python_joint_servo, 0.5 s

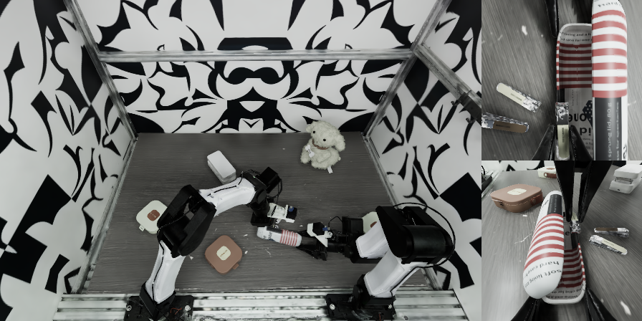R joints -2 100 10 34 -65 -52, 207 -156 16, 25 90 -35, 96 -27 -1, 43. L joints -45 120 88 -45 22 57, 258 -50 41, -15 -39 -91, -96 27 5, 11. Camera -122 67 885, 63 -1 -78, -1 -100 1
right.servo_j([-0.027, 1.740, 0.169, 0.595, -1.135, -0.908])
right.gripper.move(0.043)
left.servo_j([-0.779, 2.102, 1.538, -0.791, 0.385, 0.988])
left.gripper.move(0.011)

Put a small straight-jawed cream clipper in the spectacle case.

right.servo_j([-0.026, 1.742, 0.169, 0.593, -1.137, -0.917])
right.gripper.move(0.000)
left.servo_j([-0.809, 2.019, 1.404, -0.682, 0.354, 0.938])
left.gripper.move(0.000)
